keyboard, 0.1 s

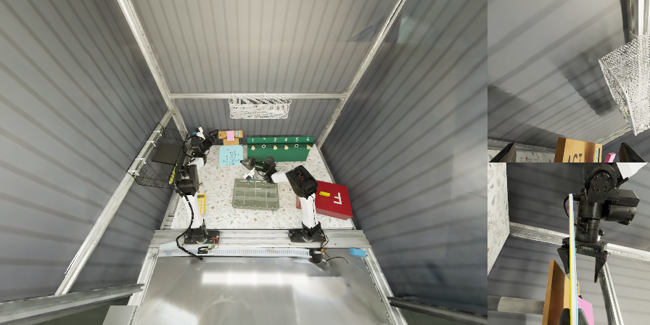R -24 714 558, -96 -8 28, 0 -96 -28, 4. L -209 630 748, 51 -13 85, 41 -83 -37, 76. Camera 897, -1 79 61, 100 2 0

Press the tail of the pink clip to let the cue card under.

R> d2 f1 w3 i1 x4 L> d6 e2
